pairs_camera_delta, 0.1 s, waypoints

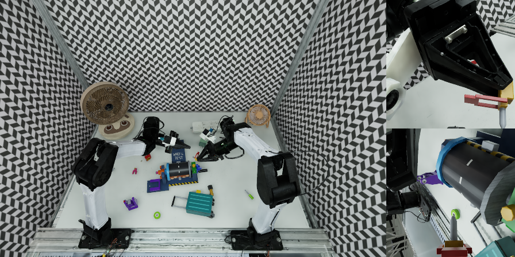R 30 134 787, -82 49 30, 50 36 79, 11. L -24 82 806, 96 23 -14, -25 95 -17, 0. Camera 871, -1 -64 -77

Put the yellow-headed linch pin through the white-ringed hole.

R: rotation rx=+0.7 ry=-0.1 rz=+0.1 grip=-11 | L: position x=-15 y=-1 z=+11 rotation rx=-4.5 ry=-4.1 rz=-0.5 grip=+28
